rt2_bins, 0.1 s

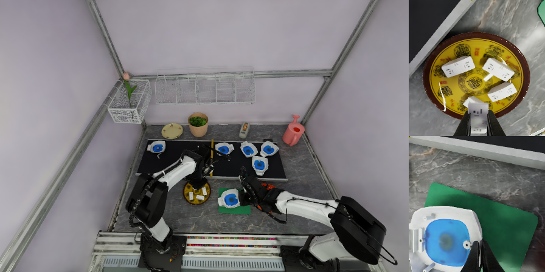R 231 -43 44, 37 36 -86, 33 -91 -24, 5. L 254 182 79, -1 1 -100, -68 -74 0, 17. Camera -100 89 894, 64 8 -76, 9 -100 -3

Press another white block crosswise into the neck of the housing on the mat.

0 119 127 127 127 129 101 255 128 128 128 128 128 128 255
